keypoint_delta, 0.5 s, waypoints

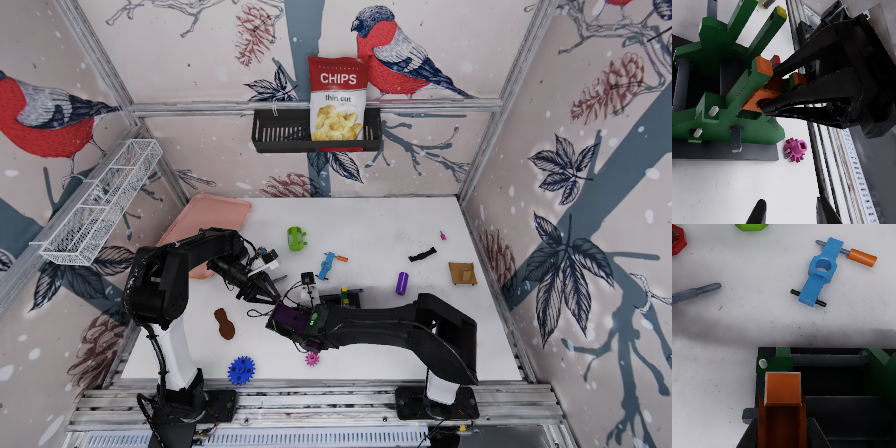R -74 771 350, -8 71 70, 99 0 11, 20. L -176 749 363, 83 40 -40, -9 -60 -79, 28. Camera 881, -1 77 64, 100 1 0

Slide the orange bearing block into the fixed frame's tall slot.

R502523500521502501481501496 L500500500500503504499498496
